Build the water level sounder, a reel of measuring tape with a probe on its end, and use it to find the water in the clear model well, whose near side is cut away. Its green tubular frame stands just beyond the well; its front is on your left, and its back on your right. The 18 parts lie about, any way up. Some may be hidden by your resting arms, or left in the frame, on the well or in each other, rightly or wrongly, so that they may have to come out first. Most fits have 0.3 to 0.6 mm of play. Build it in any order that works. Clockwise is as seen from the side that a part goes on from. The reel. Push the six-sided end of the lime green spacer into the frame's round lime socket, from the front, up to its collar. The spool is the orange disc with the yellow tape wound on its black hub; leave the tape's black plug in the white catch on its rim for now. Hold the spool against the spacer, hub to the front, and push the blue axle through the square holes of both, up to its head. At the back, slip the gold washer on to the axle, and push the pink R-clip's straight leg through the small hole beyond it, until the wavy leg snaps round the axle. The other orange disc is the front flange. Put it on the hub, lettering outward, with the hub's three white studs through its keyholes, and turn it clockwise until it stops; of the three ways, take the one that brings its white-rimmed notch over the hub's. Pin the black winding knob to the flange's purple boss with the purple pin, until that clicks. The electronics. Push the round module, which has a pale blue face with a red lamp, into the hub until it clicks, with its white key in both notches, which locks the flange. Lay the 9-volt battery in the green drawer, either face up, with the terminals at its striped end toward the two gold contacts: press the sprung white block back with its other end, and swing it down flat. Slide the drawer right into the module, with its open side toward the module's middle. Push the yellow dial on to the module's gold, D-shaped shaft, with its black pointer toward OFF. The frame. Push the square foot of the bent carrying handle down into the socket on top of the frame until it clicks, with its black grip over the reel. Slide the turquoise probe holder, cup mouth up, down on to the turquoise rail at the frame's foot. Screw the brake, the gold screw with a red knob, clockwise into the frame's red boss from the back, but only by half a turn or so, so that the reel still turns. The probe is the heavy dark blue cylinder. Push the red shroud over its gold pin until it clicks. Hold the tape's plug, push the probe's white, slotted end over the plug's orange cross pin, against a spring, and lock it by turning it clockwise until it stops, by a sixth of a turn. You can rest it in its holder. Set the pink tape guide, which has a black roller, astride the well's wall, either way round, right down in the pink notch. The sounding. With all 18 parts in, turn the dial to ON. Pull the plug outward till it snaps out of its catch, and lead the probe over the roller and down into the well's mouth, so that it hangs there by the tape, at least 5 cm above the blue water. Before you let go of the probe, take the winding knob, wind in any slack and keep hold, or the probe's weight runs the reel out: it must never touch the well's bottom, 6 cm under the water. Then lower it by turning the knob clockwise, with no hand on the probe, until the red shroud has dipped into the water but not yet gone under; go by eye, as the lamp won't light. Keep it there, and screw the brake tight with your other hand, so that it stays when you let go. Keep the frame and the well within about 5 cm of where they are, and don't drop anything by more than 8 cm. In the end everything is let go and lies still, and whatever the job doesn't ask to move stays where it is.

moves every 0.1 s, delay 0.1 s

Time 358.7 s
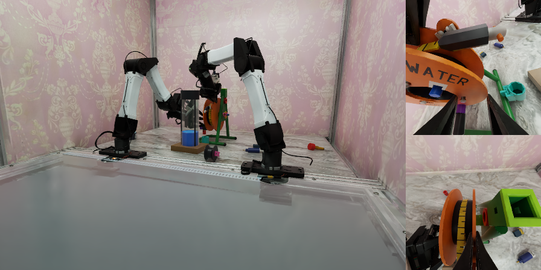C511 R517517552534570563590496456005 L504542551594525477466557425049

R492498503502499504496 L504504500510504494490
R492498503502499504496 L505505498510504491490
R492498503502499504496 L506505498511502491490
R492498503502499504496 L507505498511500492490
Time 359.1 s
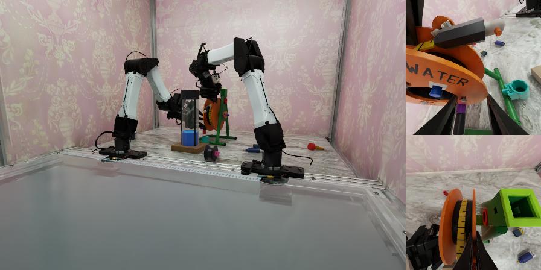C511 R517517552534569563590497456005 L504543551595524478468561428049

R492498503502499504496 L506503498511501494490
R492498503502499504496 L505503499511502496490
R492498503502499504496 L505504500511503495490
R492498503502499504496 L504504502512504494490
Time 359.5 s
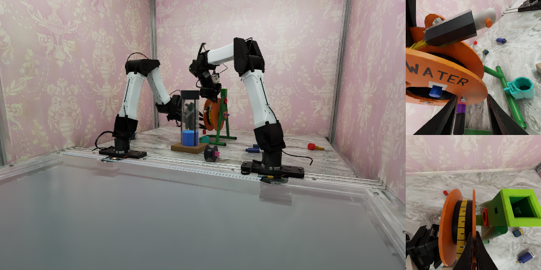C511 R517517552534569563590496456005 L505543552595523480470566431049

R492498503502499504496 L506505501512503492490
R492498503502499504496 L507504499511502491490
R492498503502499504496 L506503498511501492490
R492498503502499504496 L506502498511500494490
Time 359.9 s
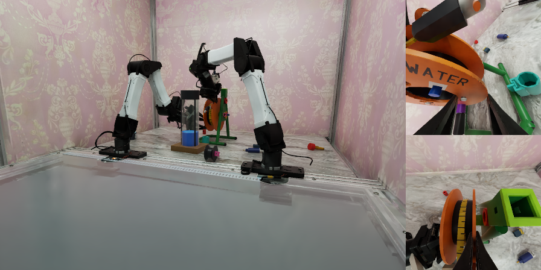C511 R517517552534569563590496456005 L505545553596520482473573437049

R492498503502499504496 L505502499511501495490
R492498503502499504496 L504502500511502496490
R492498503502499504496 L505503500512503494490
R492498503502499504496 L505503501512504492490
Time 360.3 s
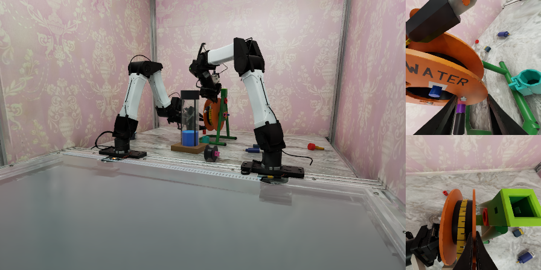C511 R517517552534569563590496456005 L506545553597519483475576440049

R495498502502500503496 L505503501511502493490
R498499501501500501496 L503501501508501495490
R499499500 L502501500506500497490
L502501500505500497490
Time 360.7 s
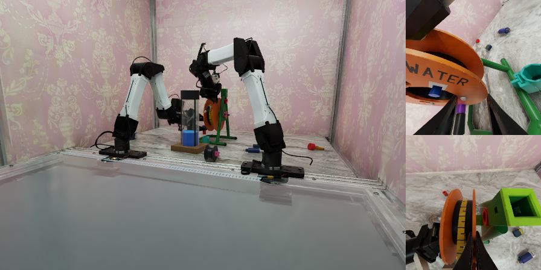C511 R517517552534569563590496456005 L506546554597517484477580445049

L502501500505500497490
L502501500505500497490
L502501500505500497490
L502501500505500497490
L502501500505500497490
L502501500505500497490
L502501500505500497490
L502501500505500497490
L502501500505500497490
L502501500505500497490
L502501500505500497490
L502501500505500497490
R494498501501499503496 L504500496504501497490
R490498503502498505496 L507500492502503496490
R490497503502498505496 L507500492502503496490
R490498503502498505496 L507500493505502496490
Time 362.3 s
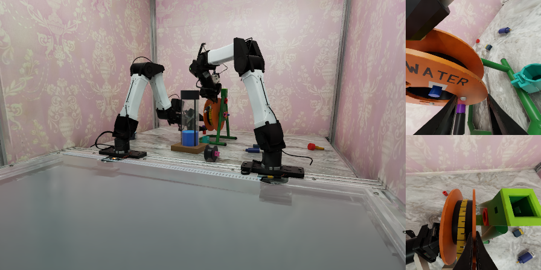C511 R517517552534569563590496456005 L506546554597517484477580445049

R490497503503499505496 L507501494507501497490
R490498503503499505496 L505501496509502497490
R489497503503499505496 L504502499511503497490
R489498503503499505496 L504502499511503497490
R492498502502499504496 L504502499510502497490
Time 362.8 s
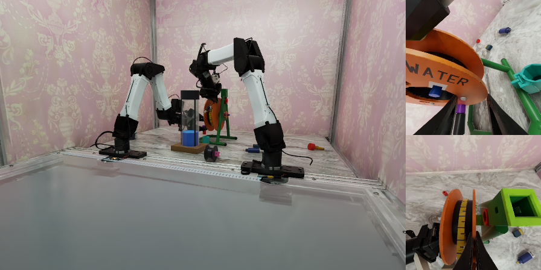C511 R517517552534569563590496456005 L506546554597516484478580445049

R495498501501500503496 L505502499510502496490
R498499500501500502496 L505502500509501496490
R499499500501500501496 L505502500509501496490
L505502500509501496490
L505502500509501496490
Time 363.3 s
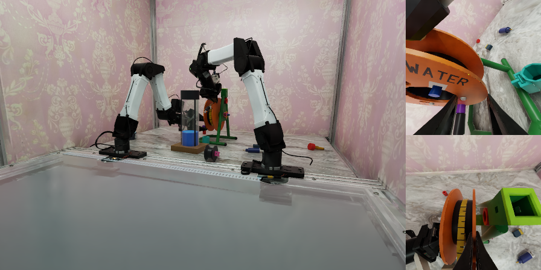C511 R517517552534569563590496456005 L506546554597516484478581445049

L505502500509501496490
L504502499509501496490
L504502499509501496490
L504502499508501496490
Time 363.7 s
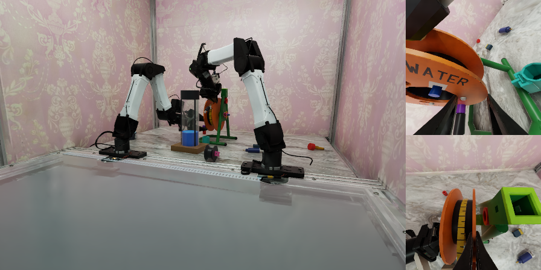C511 R517517552535569563590496456005 L507546554597516484478581446049

L504502499508501496490
L504502499508501497490
L504502499508501497490
L504502499508501497490
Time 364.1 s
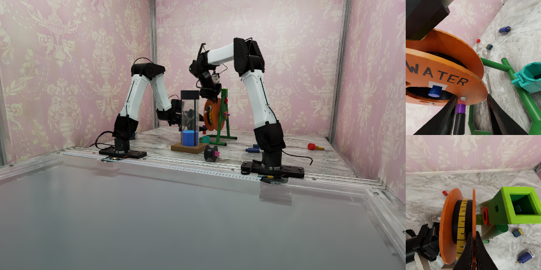C511 R517517552535569563590496456005 L507546554598516484478581446049

L504502499508501497490
L504502499508501497490
L504502499508501497490
R493498502502499504496 L506501495505502496490
R488497504503498506496 L507500492503503495490
R487497504503498506496 L507500492503503495490
R488496504503498506496 L507500493506502496490
R488497504503498507496 L507501494509500497490
R488496504503499507496 L505501497511502497490
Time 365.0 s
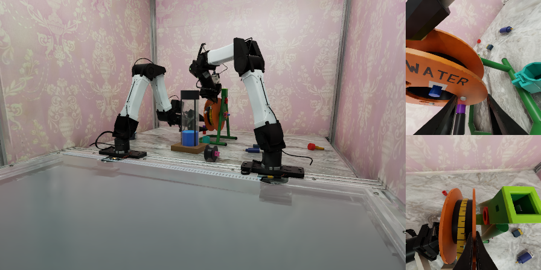C511 R517517552535569563590495456005 L507546554598514484479581446049

R487496504503498507496 L504501500513503497490
R487496504503498507496 L504501500513503497490
R490497503503499505496 L504502501513502496490
R493497502502499504496 L504502501511501496490
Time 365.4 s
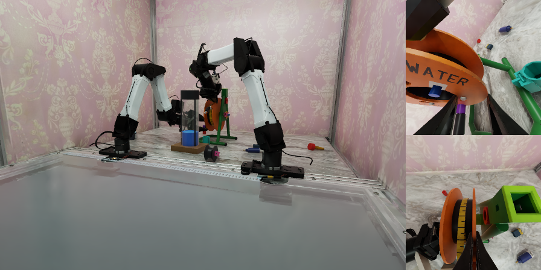C511 R517517552535569563590495456005 L507546555598515484479582447049

R496498501502500503496 L504502501511501495490
R499498501501500502496 L504503501510500495490
R499498501 L504502501510500495490
R499498501 L504502501509500496490
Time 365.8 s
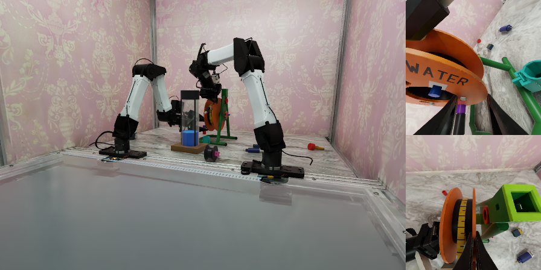C511 R517517552535569563590495456005 L507547555598514484480583448049

R499497501 L504502500509500496490
R499497501 L504502500509500497490
R499497501 L503502500509500497490
R499497501 L503502500509500497490
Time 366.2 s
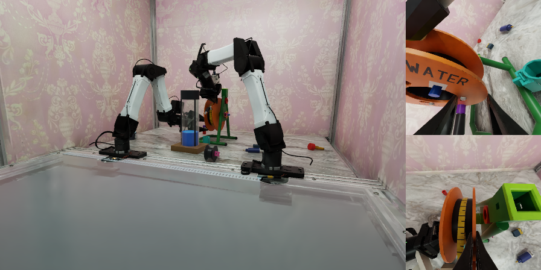C511 R517518552535570563590495456005 L507547555598514485480583448049

R499497501 L503502500509500497490
R499497501 L503502500509500497490
R499497501 L503502500509500497490
R499497501 L503502500509500497490
R499497501 L503502500508500497490
R499497501 L503502500508500497490
R499497501 L503502500509500497490
R499497501 L502501501505500498490
R500498501501501501496 L501501501502499500490
R500497501 L501501501502499500515
R500497501 L501501501502499500515
R500497501 L501501501502499500514
R501497501 L496502506
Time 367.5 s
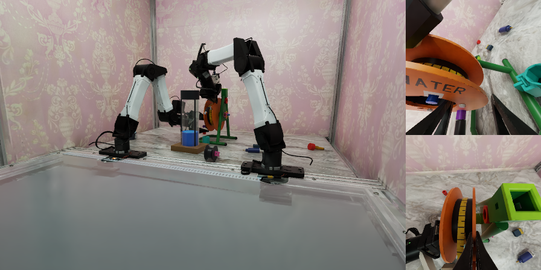C511 R517517552534570563590496456005 L509546554598513483480585451063

R500497501 L494504506
R500498501 L494503506
R501498501 L495503505
R500497501 L496503503
R500497501 L486502505
R500498501 L477500506
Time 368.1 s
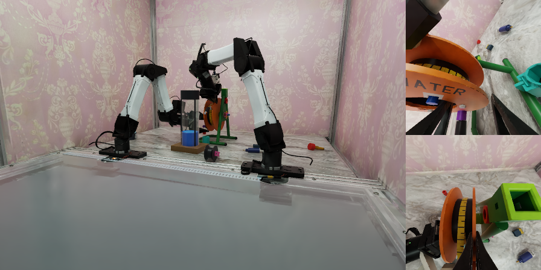C511 R517517552534570563590496456005 L509547554598514484480585451063

R500497501 L464497507499498503500
R500497501 L457492505500498506500
R501497501 L448493503499492519471
R501497501 L441499501497486531471
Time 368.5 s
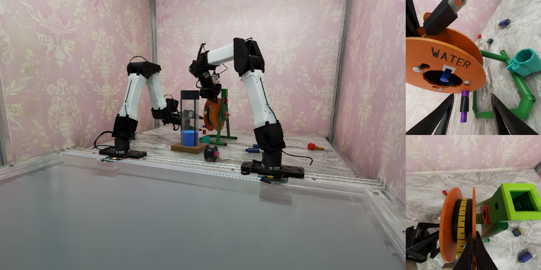C511 R517517552534570563589496456005 L497544559598517491481585451056

R500497501 L435508499494481543484
R500498501 L430518500492476550500
R501497501 L422523501490472556500
R500497501 L416523498490471559500
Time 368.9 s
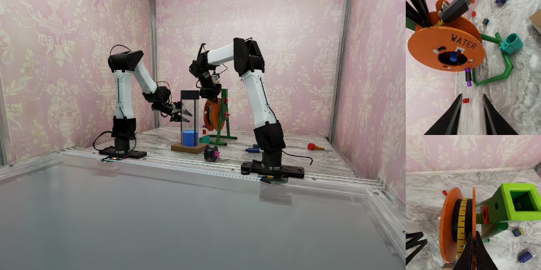C511 R517517552534570563589496456005 L481539563588546511466579449034

R500497501 L415523497489471558500
R500497501 L413522497490470557500
R501497501 L411517498491469557500
R500497501 L410510499493469556500
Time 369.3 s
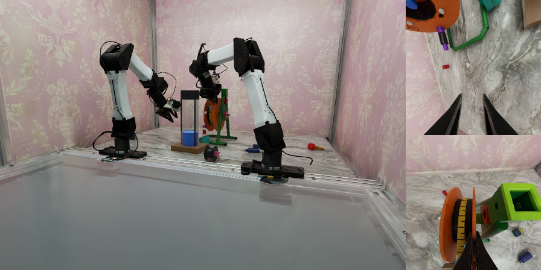C511 R517517552534570563589496456005 L459542566548583529448553434034

R500497501 L410503501495468555500
R500497501 L412501501496468555500
R500497501 L412502500495468556500
R500497501 L413498500497469556500
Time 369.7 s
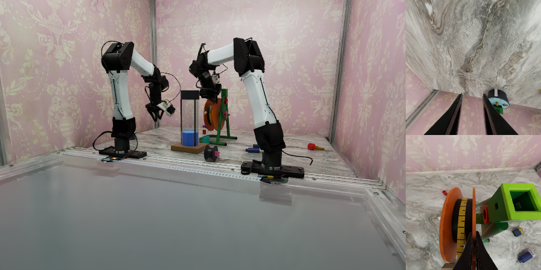C511 R517517552534570563589496456005 L433543569486594532452522415034

R500497501 L416495501498471553500
R501497501 L419492501500473550500
R500497501 L435497502500481536500
R501497501 L449501502501489524500
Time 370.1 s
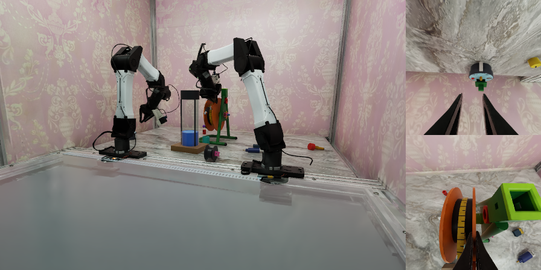C511 R517517552534570563589496456005 L414545571445580523467504406034

R500497501 L469499500500495514500
R500497501 L483500498499498510500
R500497501 L491498498498500508500
R501497501 L493499496497500507500
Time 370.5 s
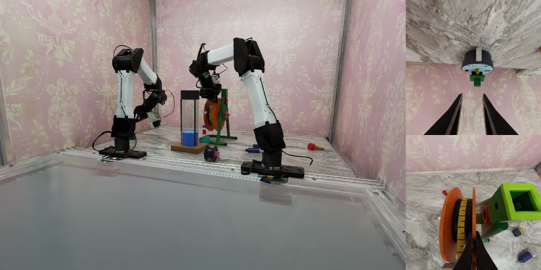C511 R517517552534570563589496456005 L406545572435573521474504404034

R501497501 L493500495496500506500
R500498501 L494500494496500506500
R500497501 L495501494495500505500
R500497501 L496502494496500504500
